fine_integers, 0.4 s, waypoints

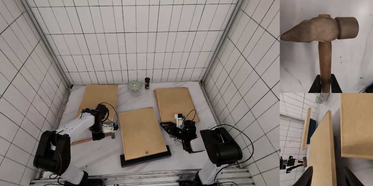R 333 -141 72, 58 74 -33, 7 -45 -89, 55. L 253 253 72, -1 8 -100, -95 -32 -2, 15. Camera -113 1 919, 65 1 -76, 2 -100 0
33272,-14127,7196,-19397,3197,-6740,5500,25310,25264,7234,-25001,18006,782,1533

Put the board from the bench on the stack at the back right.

33272,-14127,7196,-19401,3176,-6740,5564,27253,24992,2733,-26317,19399,1535,0
